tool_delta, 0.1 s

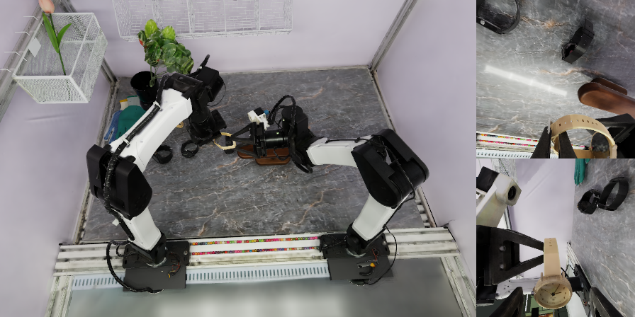R -19 674 402, -99 15 -1, 15 99 0, 63. L -87 668 406, 17 98 4, 87 -17 47, 5. Camera 841, -2 89 46, 100 2 0

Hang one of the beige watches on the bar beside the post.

R505498500501503499499 L500500500500500500495
